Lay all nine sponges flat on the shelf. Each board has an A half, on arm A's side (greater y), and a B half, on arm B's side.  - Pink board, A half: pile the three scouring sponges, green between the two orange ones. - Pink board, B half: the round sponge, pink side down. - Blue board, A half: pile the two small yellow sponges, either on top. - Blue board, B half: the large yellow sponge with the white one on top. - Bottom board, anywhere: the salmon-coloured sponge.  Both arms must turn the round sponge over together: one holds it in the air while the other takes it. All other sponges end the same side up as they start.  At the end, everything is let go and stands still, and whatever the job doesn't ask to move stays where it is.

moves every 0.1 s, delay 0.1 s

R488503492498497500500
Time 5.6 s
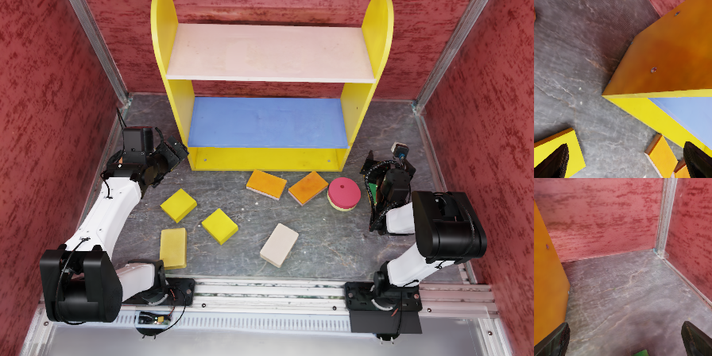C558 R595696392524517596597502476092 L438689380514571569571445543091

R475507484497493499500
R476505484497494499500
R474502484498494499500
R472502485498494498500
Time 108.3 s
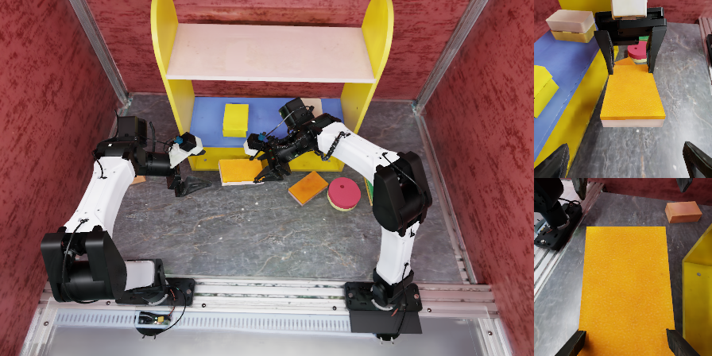C558 R494686367422559479476501597057 L465673363585547525525505403091

L505499492496503496500
L505498492497503496500
L504498493497502496500
L503499495498502497500
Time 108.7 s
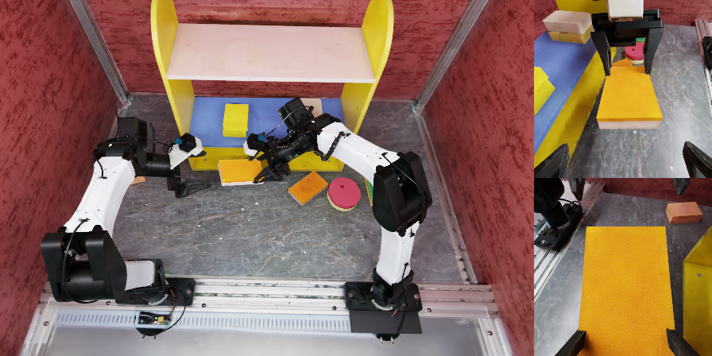C558 R494686367422559479475501597057 L466673362585547523524504403091

L502500497
L501501498
hold
hold
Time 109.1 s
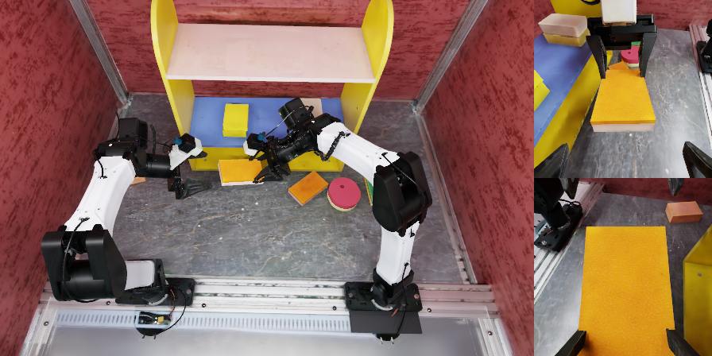C558 R494686367422559479476502597057 L466673361587545521523502403091

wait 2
L510506505499500501500
L519510508498500501500
L517509510
L514508514500497502500
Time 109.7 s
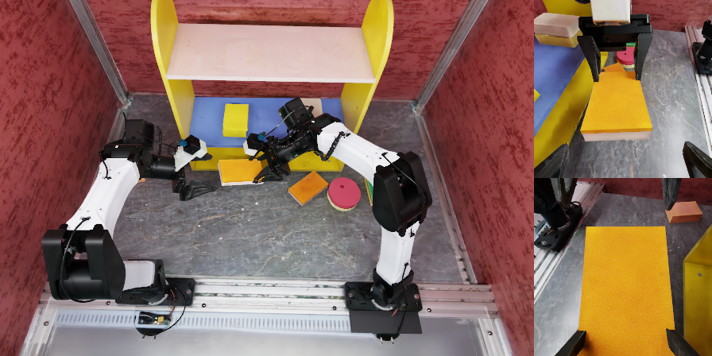C558 R494686367422559479476502597057 L471675360588544517520499402091

L512506517501495503500
L512507516501495503500
L512506515501495503500
L508505516502495503500
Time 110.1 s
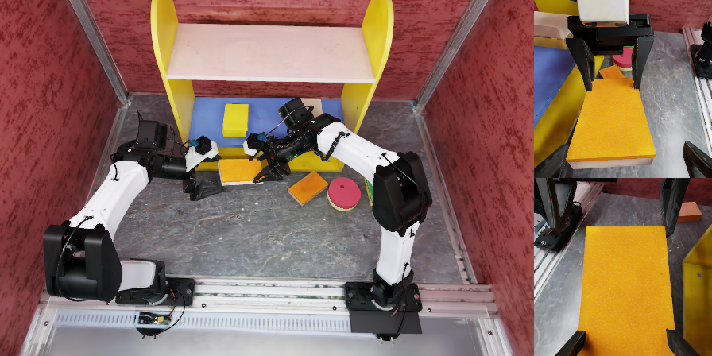C558 R494686367422559479476502597057 L476677361588544516519497402091

L505504515502495503500
L504503514502495503500
L504503513502495503500
L506504512503496503500
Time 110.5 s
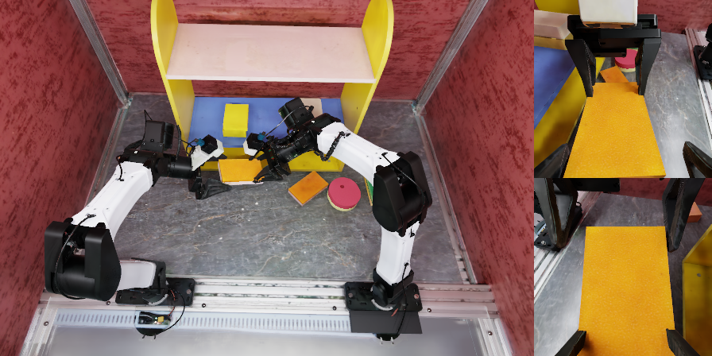C558 R493686367422559479476501597057 L479678362588544516520497402091

L506504512503496503500
L503503512503496503500
L500501512503495503500
L498500512503495503500
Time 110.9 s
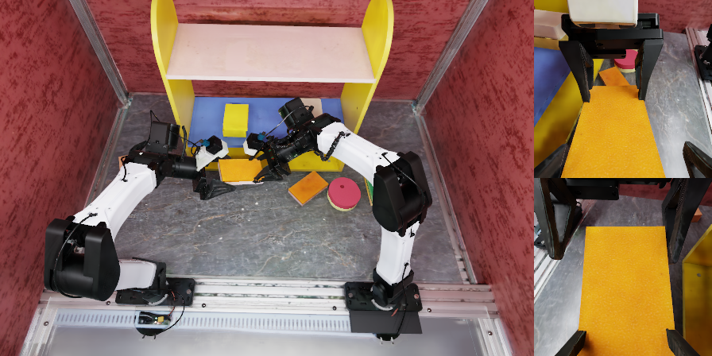C558 R493686367422559479476501597057 L481679362588545516519497402091

L498500510503496503500
L498500510503496502500
L498500509503496502500
L499500508502497502500
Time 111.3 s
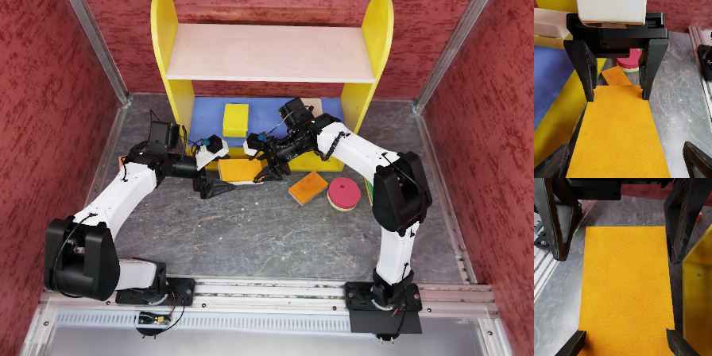C558 R493686367422559479476501597057 L481679363588545517521497402091

L499500505
L499500503
L500499502
hold
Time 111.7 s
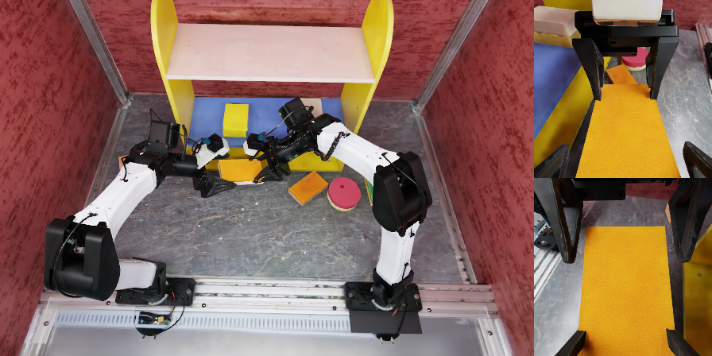C558 R494686367422559479476502597057 L480679365586546520524499403091

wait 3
L500498500
L500498500
hold
L500498500
hold
L501498500501500500493
L501498500501500500493
L501498500501500500486
